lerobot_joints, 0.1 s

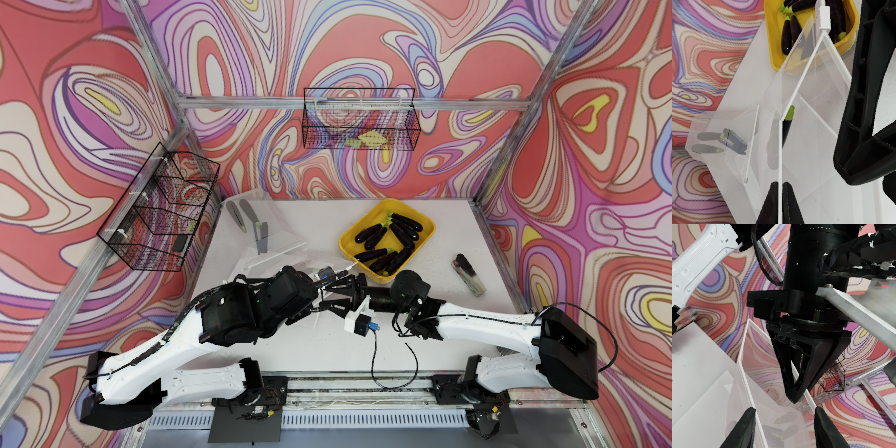R joints 59 77 41 41 -29 -55, 144 92 296, 4 100 7, 55 -8 83, 41. L joints -67 54 73 -71 -35 10, 172 150 299, 71 -24 -66, -67 -51 -54, 1. Camera -137 73 892, 64 -1 -77, -1 -100 0
{"right_j1.pos": 59.4, "right_j2.pos": 76.9, "right_j3.pos": 40.5, "right_j4.pos": 41.0, "right_j5.pos": -28.5, "right_j6.pos": -54.7, "right_grip.pos": 46, "left_j1.pos": -67.5, "left_j2.pos": 54.4, "left_j3.pos": 72.8, "left_j4.pos": -70.6, "left_j5.pos": -34.5, "left_j6.pos": 10.0, "left_grip.pos": 1}

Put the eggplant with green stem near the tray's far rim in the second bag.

{"right_j1.pos": 54.1, "right_j2.pos": 67.1, "right_j3.pos": 34.0, "right_j4.pos": 37.3, "right_j5.pos": -33.8, "right_j6.pos": -55.6, "right_grip.pos": 46, "left_j1.pos": -67.1, "left_j2.pos": 54.2, "left_j3.pos": 72.8, "left_j4.pos": -70.1, "left_j5.pos": -33.6, "left_j6.pos": 10.3, "left_grip.pos": 0}
